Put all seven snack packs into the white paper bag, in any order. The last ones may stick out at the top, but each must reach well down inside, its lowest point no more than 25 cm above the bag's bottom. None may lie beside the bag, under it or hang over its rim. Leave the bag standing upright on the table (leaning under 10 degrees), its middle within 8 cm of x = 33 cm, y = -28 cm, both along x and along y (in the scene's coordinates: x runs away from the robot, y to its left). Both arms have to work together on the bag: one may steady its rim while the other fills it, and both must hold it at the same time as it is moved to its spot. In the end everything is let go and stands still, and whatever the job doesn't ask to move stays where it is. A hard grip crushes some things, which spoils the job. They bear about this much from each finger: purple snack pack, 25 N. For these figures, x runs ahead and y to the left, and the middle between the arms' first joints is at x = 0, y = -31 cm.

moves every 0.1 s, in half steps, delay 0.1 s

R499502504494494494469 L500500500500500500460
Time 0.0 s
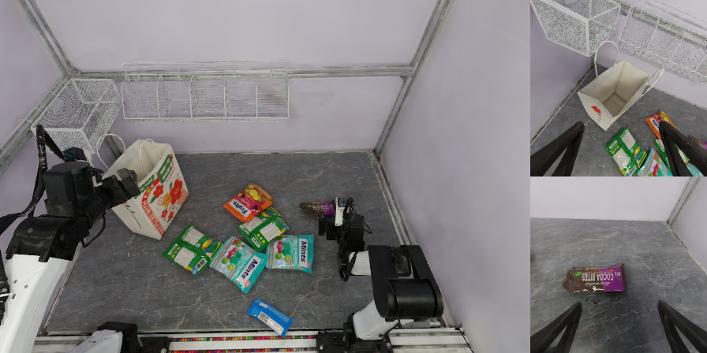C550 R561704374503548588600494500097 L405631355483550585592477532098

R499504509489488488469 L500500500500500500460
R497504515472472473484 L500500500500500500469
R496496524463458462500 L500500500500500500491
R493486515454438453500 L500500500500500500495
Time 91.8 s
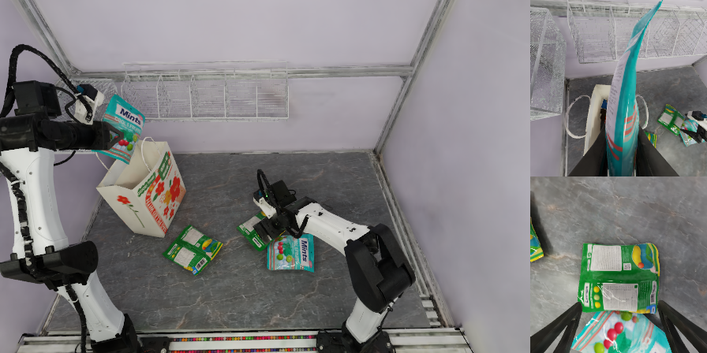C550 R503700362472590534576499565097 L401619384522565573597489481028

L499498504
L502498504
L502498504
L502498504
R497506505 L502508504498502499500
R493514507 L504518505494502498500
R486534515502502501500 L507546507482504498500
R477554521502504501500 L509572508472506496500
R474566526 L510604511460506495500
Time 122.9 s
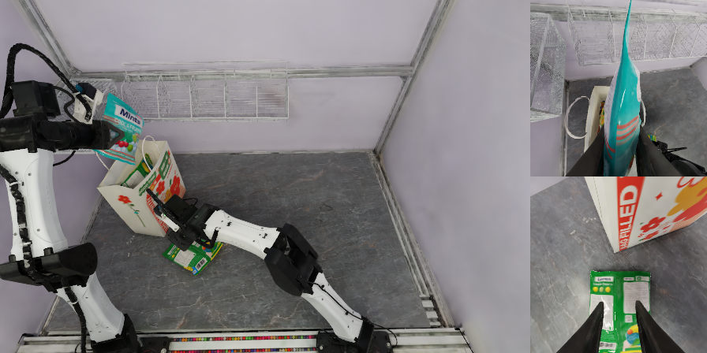C550 R431697351454584528550499586041 L401618385523563574597488480030

R476538511 L505552503478502497500
R465562518 L508576503469504496500
R461588520 L511600505460504495500
R462606518 L515612503454506497500
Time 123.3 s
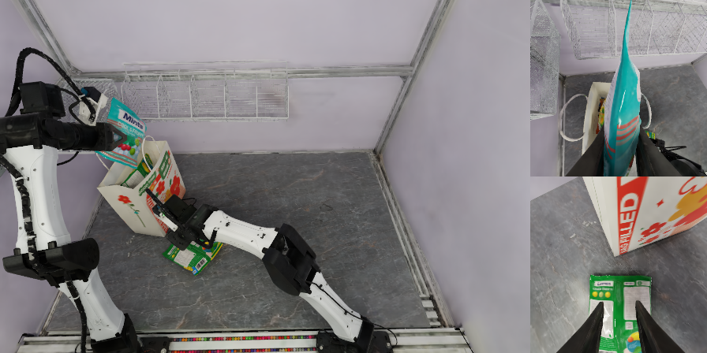C550 R428699352452583529550499586041 L401624386524569569597485481030

R475596512 L517620504453508498500
R479574510 L513620502454510501500
R486544503 L508618498459510504500
R499542494 L505616496460510507500
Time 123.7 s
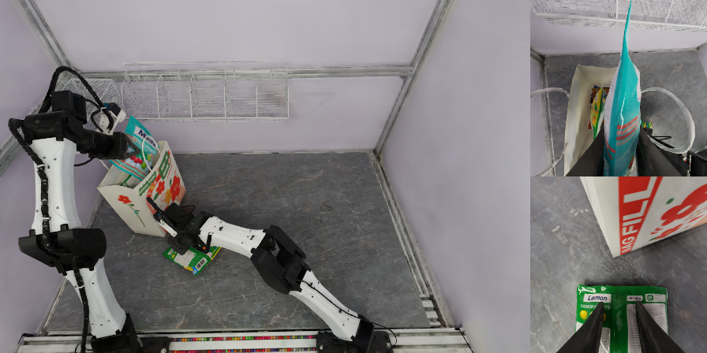C550 R425710354453583529550499586041 L403641389529580552596478482030

R519546474 L503614492462510511500
R533536460 L502612494462510511500
R558532437495500492500 L500602488465508510500
R565534425493500488500 L498586484470506509500
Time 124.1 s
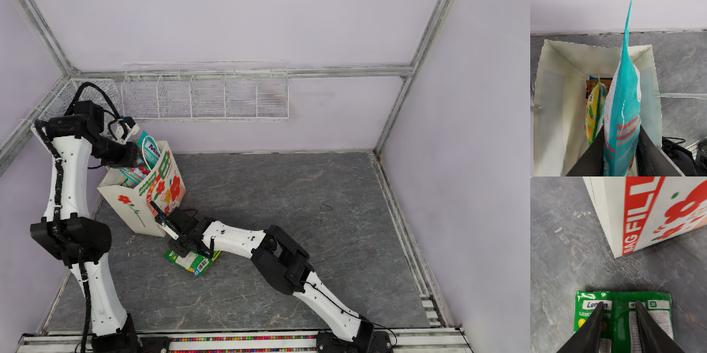C550 R425711353449580531550499587041 L404653390529587540595477481030

R567534422492500490500 L499562480477506509500
R566532424492502490500 L498542482484504506500
R568530425492502490500 L500526486488504507500
R568530425492504490500 L500522486490504505500
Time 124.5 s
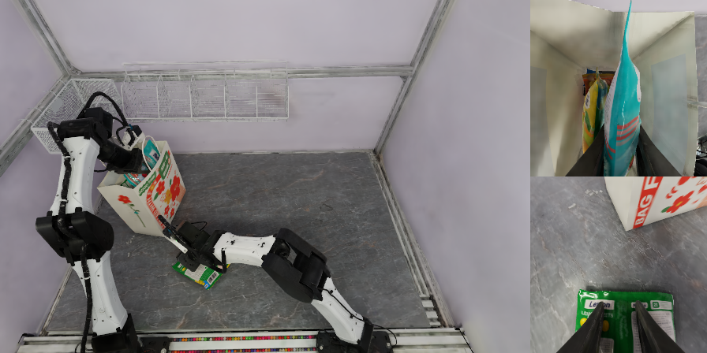C550 R435712341449581530548498587041 L404662390528591532596477482030

R564530432494504491500 L500520486490504505500
R558530437493504493500 L501520484490504505500
R544526455493504493500 L501520484490504505500
R534524470492504490500 L501520484491504503500
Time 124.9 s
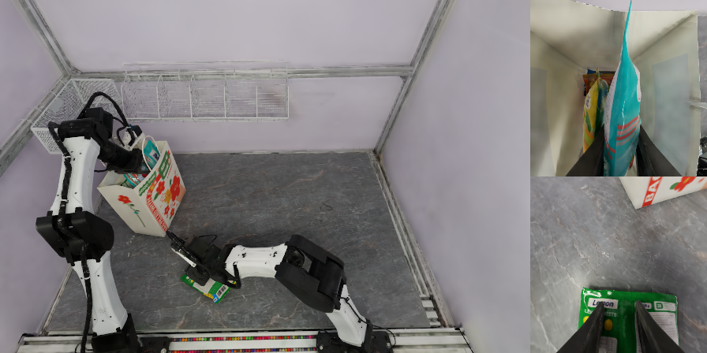C550 R443712331449580530548498588041 L404662390527591532596478481030

R524504482492504490500 L500516486492502502500
R520484487494504491500 L500510488493500500500
R522462488494496487500 L500500493
R517442492496488483500 L501498496
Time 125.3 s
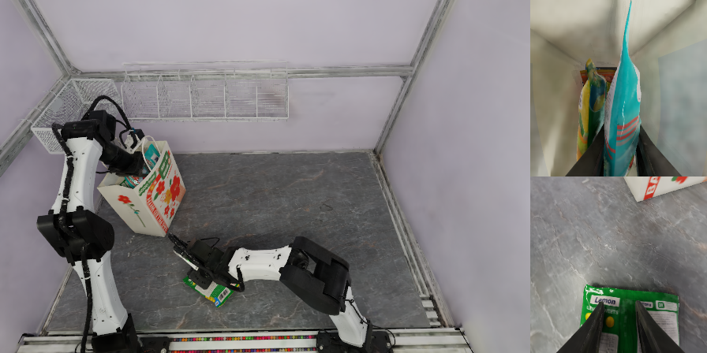C550 R446711329450582529549498587041 L404665389527592528596478481030

R516448498502464475540
R518462502505440467540
R532492499502414456538
R546516499501398451517 L501496503
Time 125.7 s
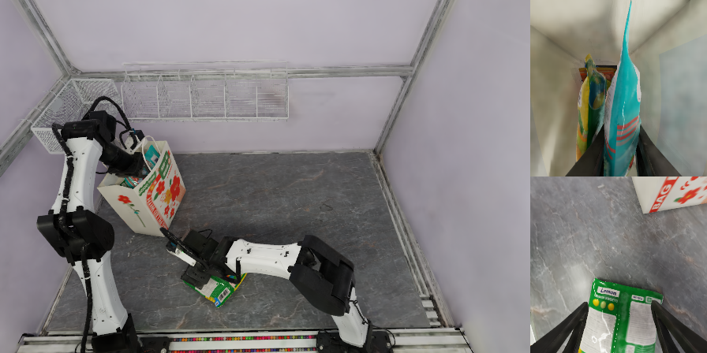C550 R445702329453585524533492594084 L404665388527593527596478481030

R553538492496386452509 L501496503
R563556477488378452500 L501496503
R567550467482376462500
R567532463477374473500
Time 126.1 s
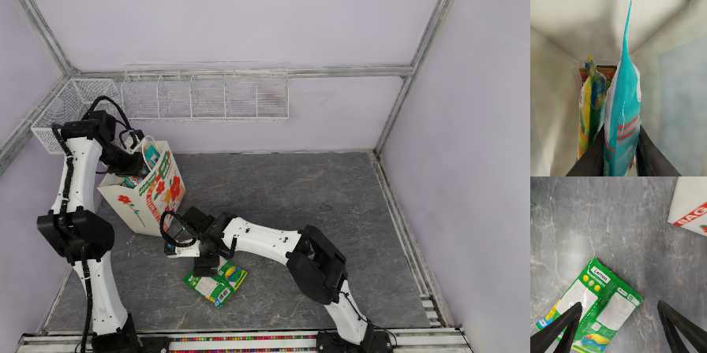C550 R449701333461592506482487598096 L404665388527592527596478481030

R567514460471378486500
R564506456468382494500
R562504452465398499500
R559506450464412500500
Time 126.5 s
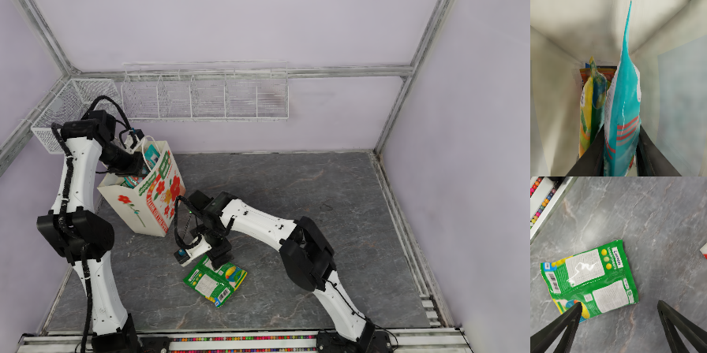C550 R454699334469593483433491574096 L404665388527592527596478481030

R549510451468440498500
R538514456473464494500
R531516460475482491500
R525516466478490490500
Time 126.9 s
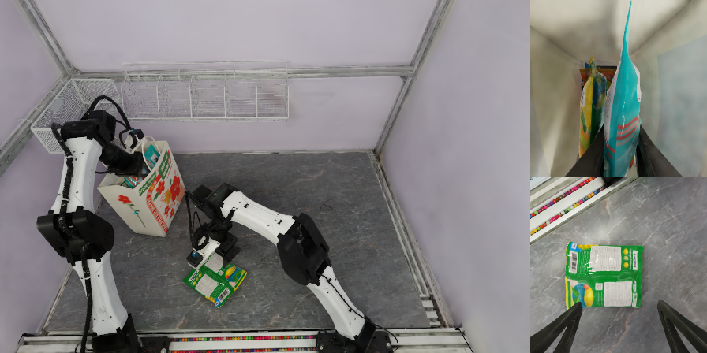C550 R458698332472591470416492553096 L404665388527592527596478481030

R521518471479494489500
R519518474479498489500
R517516478482500488500
R515512484487500491500
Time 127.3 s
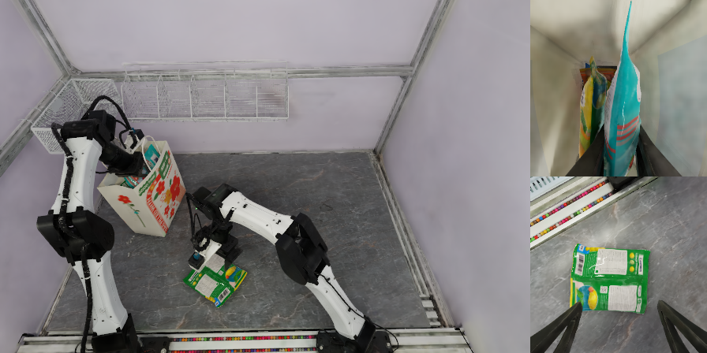C550 R459699329475590464413495549096 L404665388527592527596478481030

R514502490493500493500
R508496495
R503498499
hold
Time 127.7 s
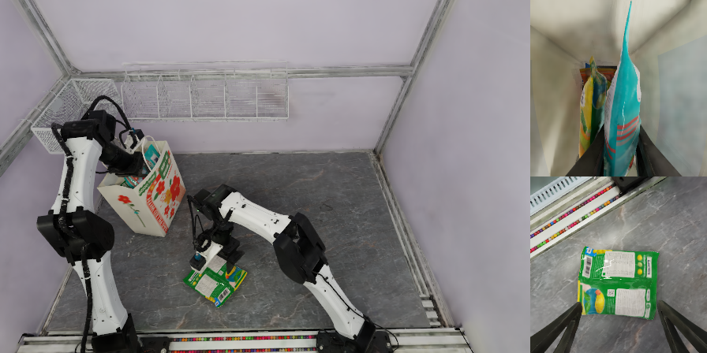C550 R461700328478589460413500549096 L404665388527592527596478481030

hold
R500504500
hold
hold
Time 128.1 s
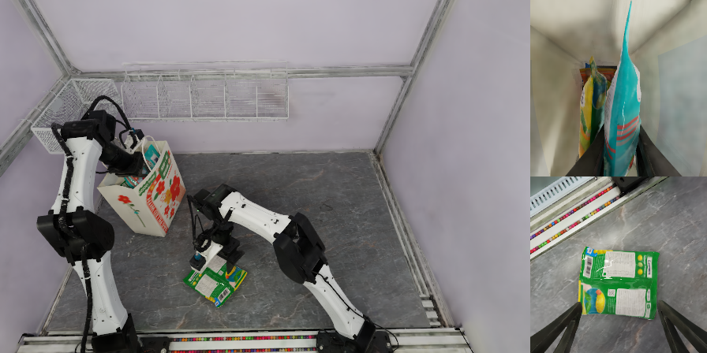C550 R461700327478589460413501549096 L404665388527592527596478481030

hold
R500510500500504500500 L500500500500500500520
R501520498 L500500500500500500520
R500542493500508500500 L500490500504500501512
R496554488502512501500 L498480499506500502500
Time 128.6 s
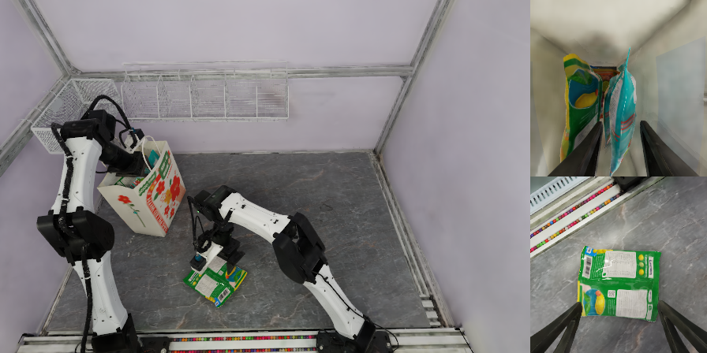C550 R461702327478589459413502550096 L404664388527592528596478481049

R487558484502512504500 L491440496519498508500
R474548485506510509500 L485398493530496512500
R473544487508506505500 L474348485549494520500
R475552484508504503500 L463306476564492527500
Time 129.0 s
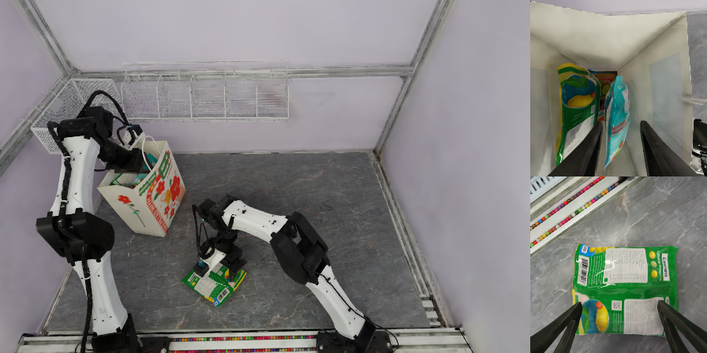C550 R462709325476588458416502554097 L404659390526590535596481480049

R484550485507502497500 L462292466567490525500
R496550488504502493500 L465294473571490520500
R505546489503502488500 L468346484557492511500
R511546490503502485500 L472394491542492506500
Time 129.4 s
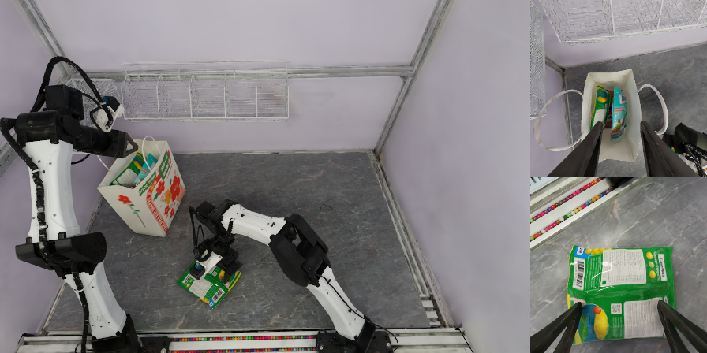C550 R458710324470587460416496554097 L402629386518575563597496478049

R512546489503502485500 L479440499525496502500
R514546490503502485500 L486464503516498501500
R514546490503502485494 L488472500512498503500
R514546490503502485494 L490472501512496503500
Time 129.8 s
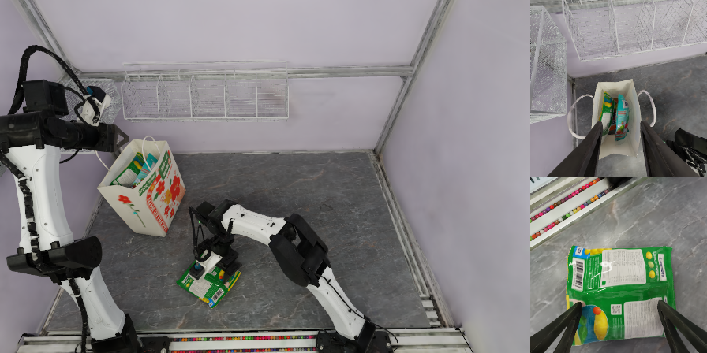C550 R457710324470587460416496555096 L400622385517569570598498479049

R515546488503502485488 L488474500511496505500
R517544489501502484488 L488474500511496505500
R519544486502502482488 L489478498509496504500
R520546487502502482488 L491482496508498503500
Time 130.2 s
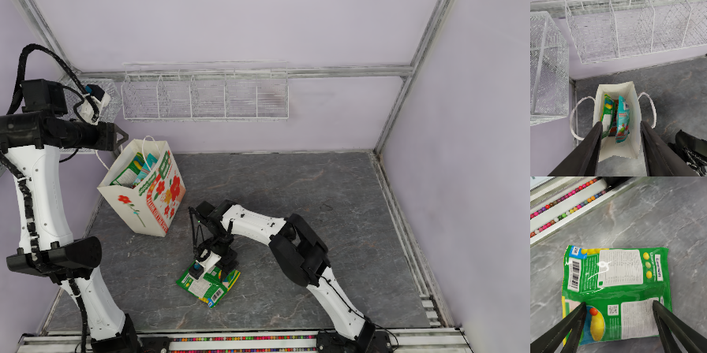C550 R456710325468586461417494555082 L400620386517567572598499479049

R521546490503502481488 L493490496
R523548491503502481488 L496498499
R524550492504502479488 L499506502
R523548494506502480488 L501510503
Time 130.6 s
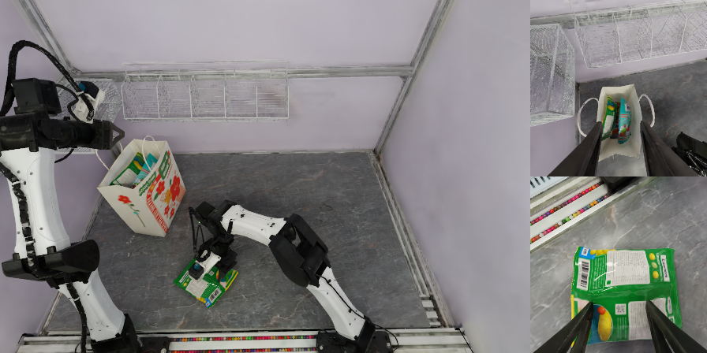C550 R457711324469586459416496555065 L399617385515564575598500480049

R512530496506500487488 L501510503
R511524498505500489488 L499506502
R512520496502500489488
R509518497502500494488
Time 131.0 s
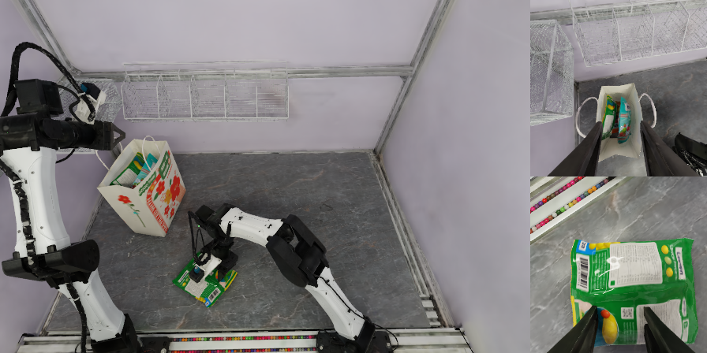C550 R458714324472588461417498555051 L399619386515565574598500480049

R509518497502500494488
R509518497502500494494
R509518497502500494494
R512518496500500493494 L500506500
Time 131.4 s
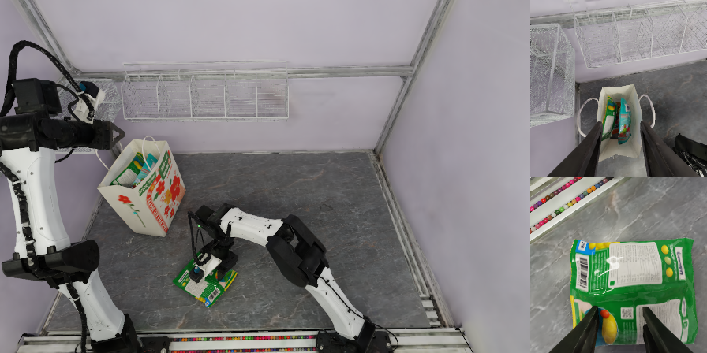C550 R457714324472588461417498556049 L399617385515564575598500480049

R512518496500500493504 L499510502
R512518496500498493500 L500510500
R509518497502498494500 L500510500
R509518497502498494500 L500510500
R509518497502498494500 L500510500
R509518497502500494500 L500508500
R509516497502498494500
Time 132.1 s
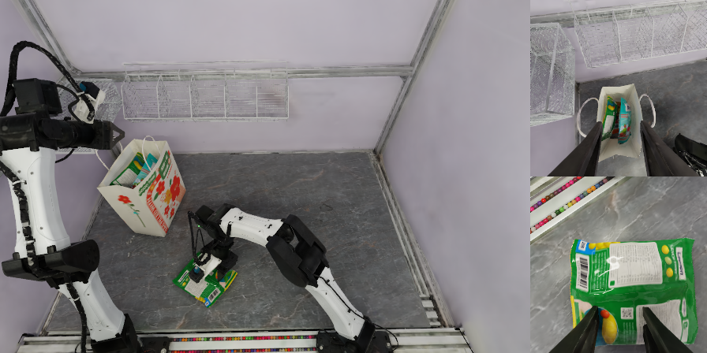C550 R457714324472588461417498556049 L399618386515565575598500480049

R509518497502498494500
R510518495502498494500
R509516497502498494500
R509518497502498494500
R511516498502498494500
R509518497502498494500
R509516497502498494500
R509516497502498494500
R509516497502498494500
R509516497502498494540
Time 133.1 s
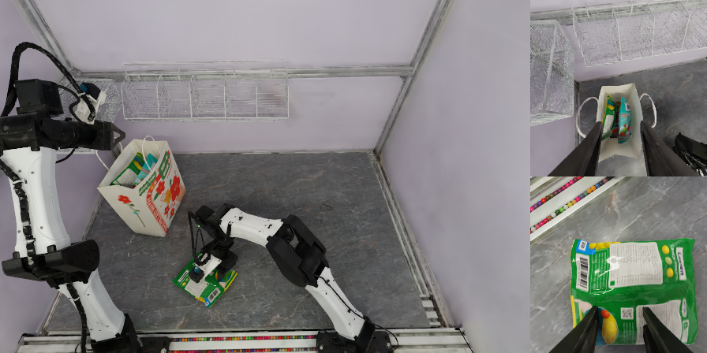C550 R457714324472588461417498556049 L399619386515565574598500480049

R511518498502498494540
R508516498502500494532
R507516500502500494527
R507516500502498494526
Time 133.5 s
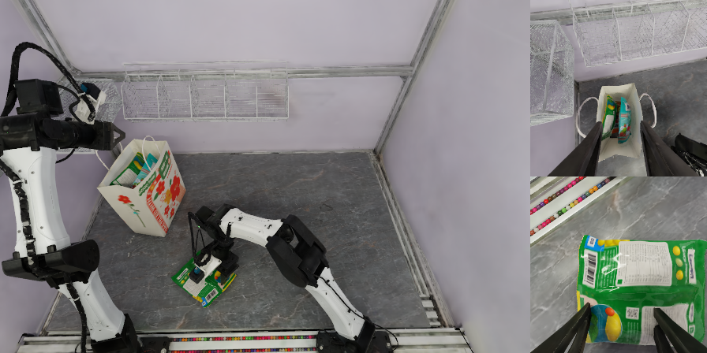C550 R458714323473588461417499556071 L399619386515565574598500480049

R507516500503498495525
R506516502502498497524
R507516500503498495524
R507514500503498495523
R507512500502498494523
R507494500503498495523
R506478502503498495523
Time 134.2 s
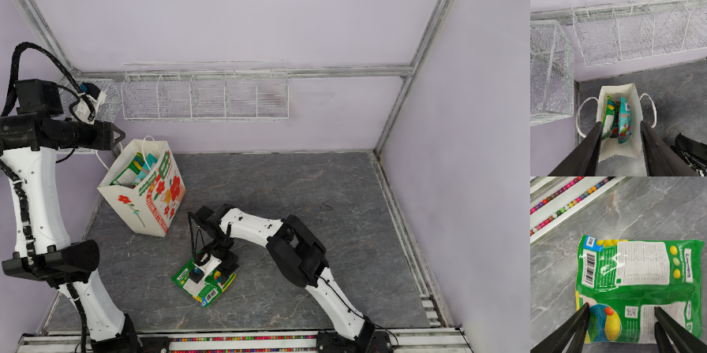C550 R458714323473588461417499556074 L399619386515565574598500480049

R502454511501496496522
R498432518501496496521
R495428523498494496519
R504446519493494493500
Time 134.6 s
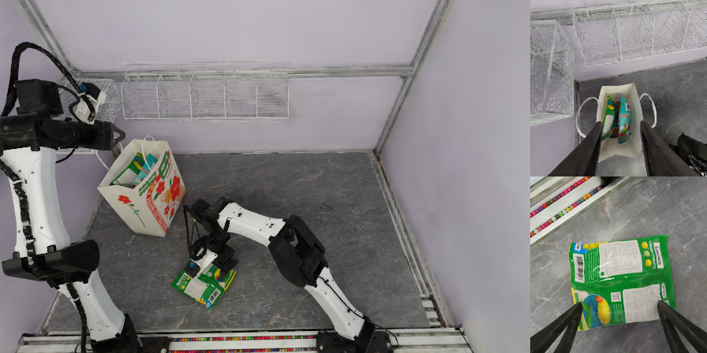C550 R455707327473589464417497556096 L399619386515565574598500480049

R505456515493494496500
R506460509496494499500
R509466504496496502500
R507470504497496505500
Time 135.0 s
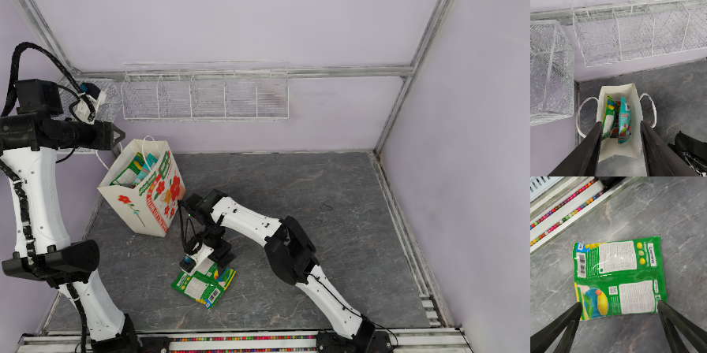C550 R455704328478590462416502554096 L399619386515565574598500480049

R503474507498496506500
R499474509499498509500
R498474511499498509500
R497476508499498509500
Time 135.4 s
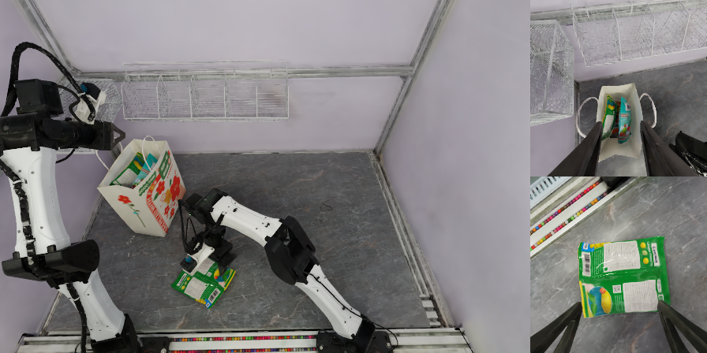C550 R456704328479590461415503553096 L399619386515565574598500480049

R495478504500498507500
R495486497498498506500
R495490492
R494492494
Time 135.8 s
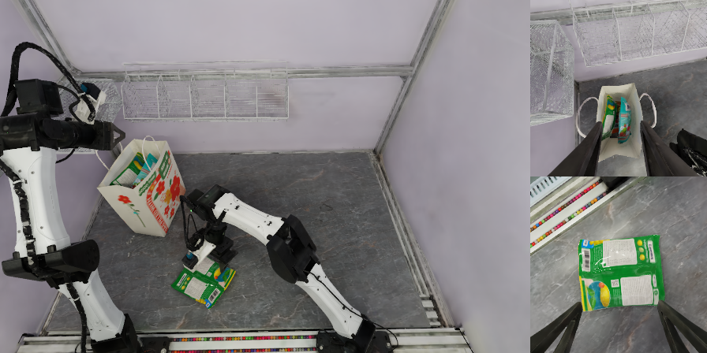C550 R456702329478590462415501553096 L399619386515565574598500480049

R496492495
R498494496
R499494497
R498496499
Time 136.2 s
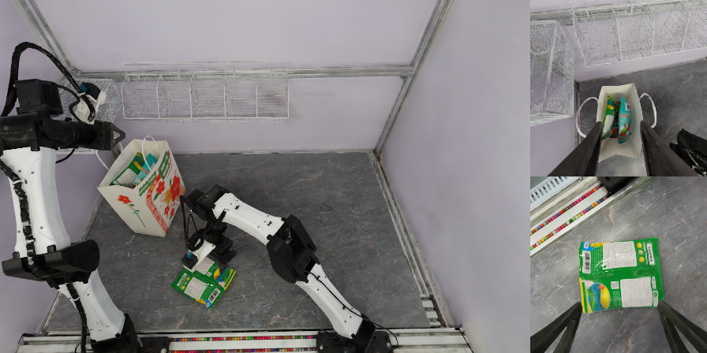C550 R455702329477589460415501552096 L399619386515565574598500480049

R500496500
R500496500
R500496500
R500496500
R499494502
R499492502
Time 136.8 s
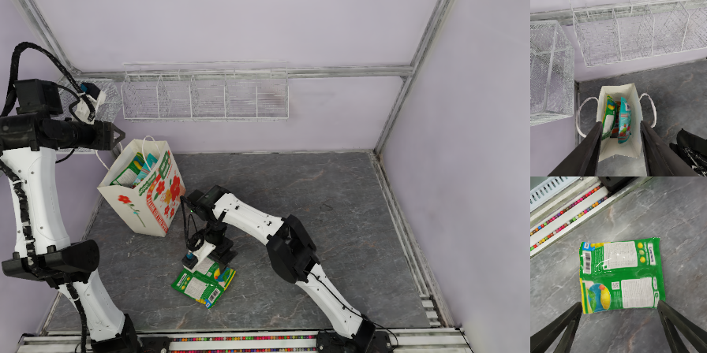C550 R456702329477589460415502552096 L399619386515565574598500480049

R499492502
R499494502
hold
hold
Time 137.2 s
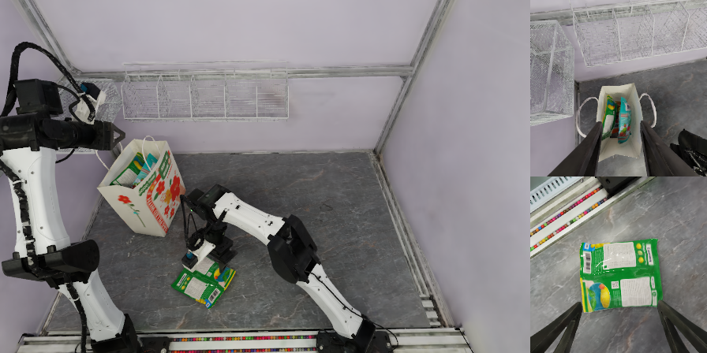C550 R455701329476589461415500552096 L399619386515565574598500480049

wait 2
R497508498500498500500
R492512495500494500500
R488518490500490500500
R484524487499486497500
R482534484499486497500
R486548481496488495500
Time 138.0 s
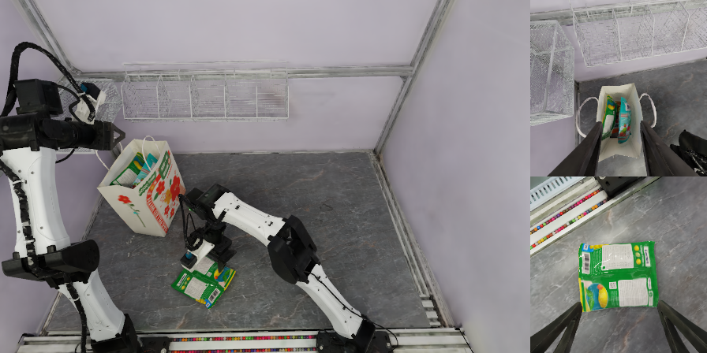C550 R454699329475589462414497550097 L399619386515565574598500480049

R495570475494492491500
R494582477495496492500
R491590473495496492500
R484582473498498496500
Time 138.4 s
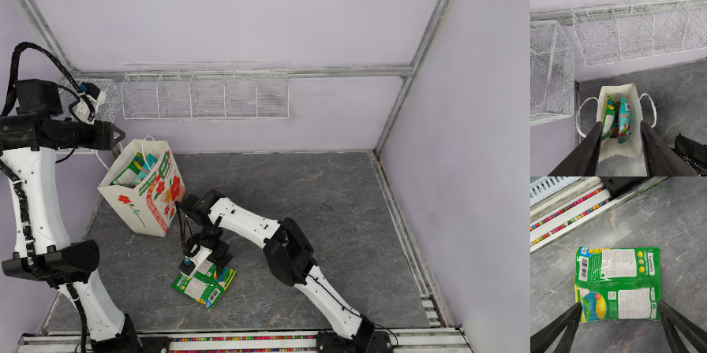C550 R453705325478589460412499547097 L399619386515565574598500480049

R481568481
R484562485
R487546491
R492538495
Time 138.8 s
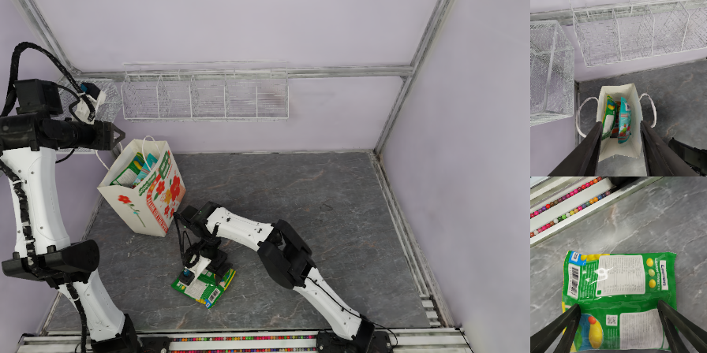C550 R451711322478589460411499545097 L399619386515565574598500480049

R497534493497502493500
R500532493495502492500
R501532491495500492500
R503532492495500492500
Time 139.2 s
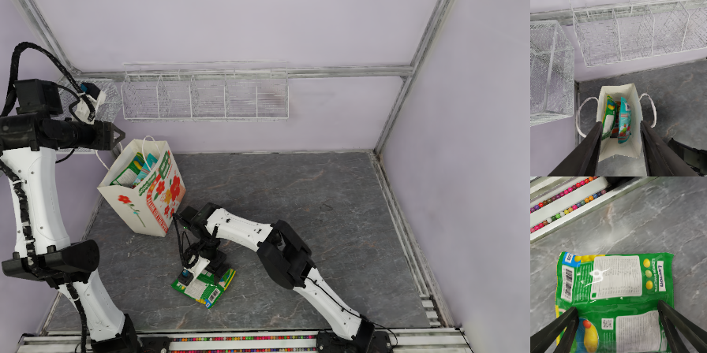C550 R450712322477589461411497546097 L399619386515565574598500480049

R503532492495500492500
R502530494497500493500
R501522496
R500510500
hold
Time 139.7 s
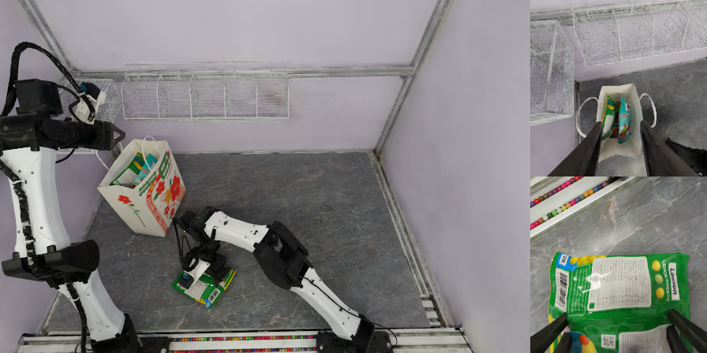C550 R450716321480589459411501546097 L399619386515565574598500480049

R498498503
R498498503
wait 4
R501498503500500500494
R501500503500500500494
R502500501500500500488
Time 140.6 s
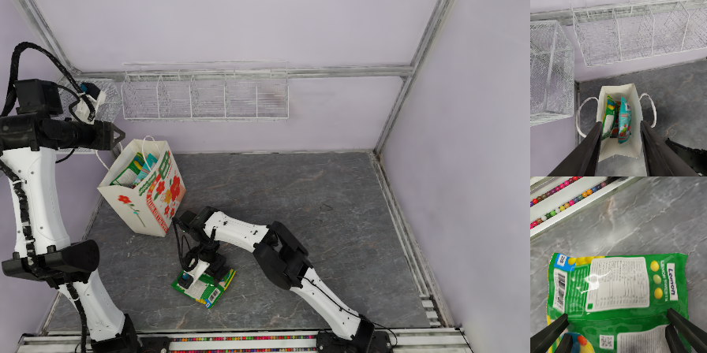C550 R450716321479589459411500546093 L399619386515565574598500480049

R503502499500500500488
R503502499500500500488
R503502499500500500488
R503502499498500499488
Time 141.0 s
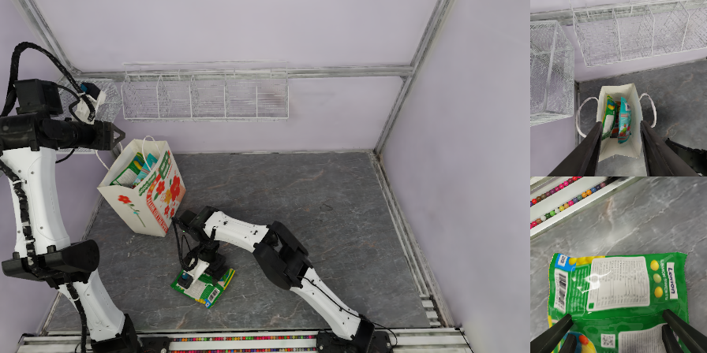C550 R450716321479589459411500546087 L399619386515565574598500480049

R503502499498500499488
R503502499498500499494
R504502498498500499494
R504502498498500499494
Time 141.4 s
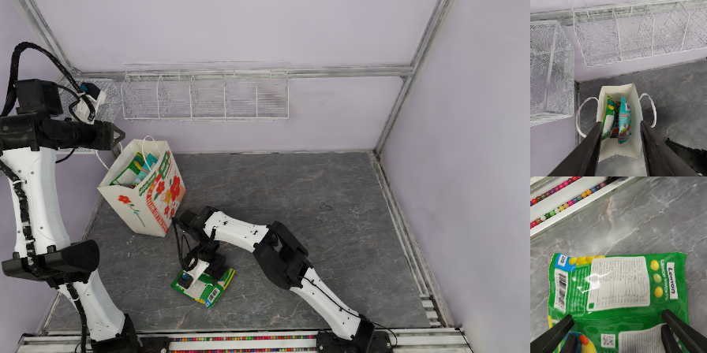C550 R450716321479589459411500546085 L399619386515565574598500480049

R502502497498500499504
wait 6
R504490498
R508478495
R513448494
R518418490
R511388502507508507500
R495362518517516521500
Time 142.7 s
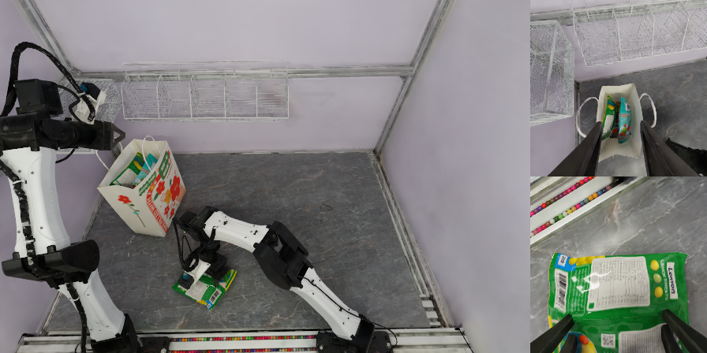C550 R452715320482588457411505546085 L399619386515565574598500480049

R469346551534534543500
R451348575543548559500
R442352596546562573500 L509496497
R430350615550570585500 L517494492501502498500
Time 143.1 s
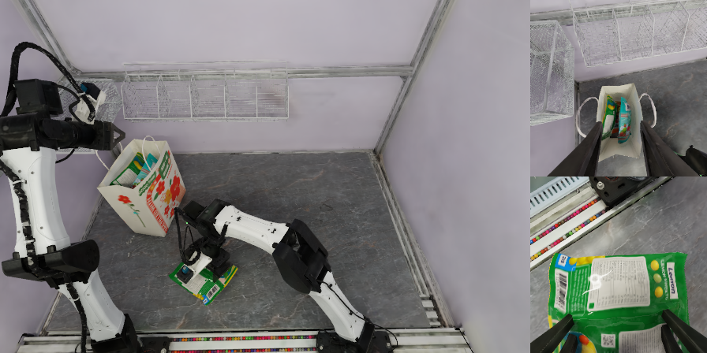C550 R452700322466589468419490558085 L399619386515565574598500480049

R436328613547572597500 L550484471502508494526
R441298609547574607500 L585472450504514491526
R461260596543570621500 L623460420508522484514
R480232585540566629500 L644450400511526479500
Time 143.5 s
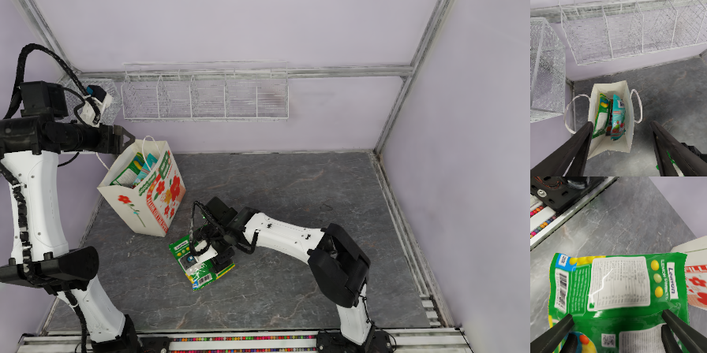C550 R451690331436577498449459576085 L407618381520566573597498475074

R512212563535560637500 L643458383510528473500
R537200546533554643500 L637462381510530470500
R552214527532544635500 L622482379505530470500
R561226516531536625500 L612494379501532469500
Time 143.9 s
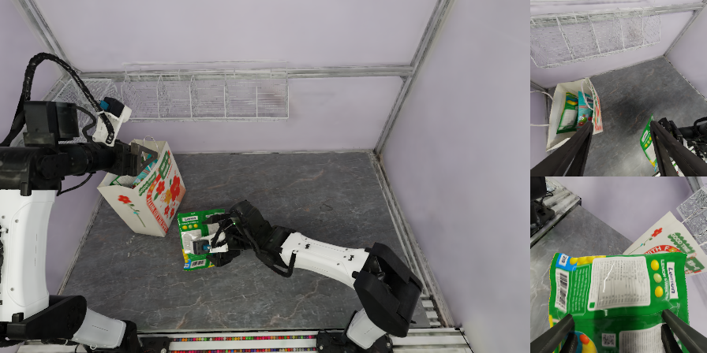C550 R456670335412541524494440580085 L429611359538559571591491459074

R545266515528524600500 L597510377498532470500
R528302516527518575500 L587516378498530470500
R516340515525512557500 L571534398497526475500
R517368511524510544500 L560544422497520479500
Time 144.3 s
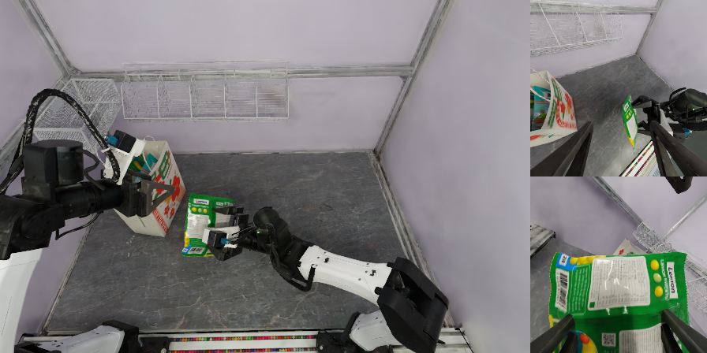C550 R460654336407513534520440577085 L444614336557553563580480444074

R516380508522510540500 L551562466495510485500
R516384508521510537500 L547572497497504491500
R516392508520508535500 L546570528500496493500
R512406503519506529500 L548562543503494495500
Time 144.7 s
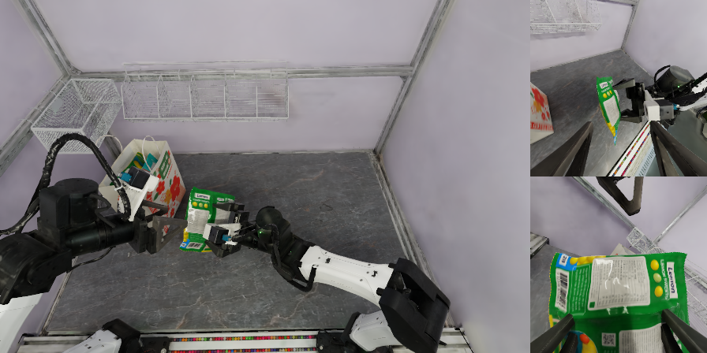C550 R461649337407506537526440575085 L452625325566551555573474437074

R508426503516504523500 L551544554506492494500
R503448502513502516500 L548530558506492494500
R499462502511500512500 L539512549506492494500
R499472502509500508500 L530504541505494496500
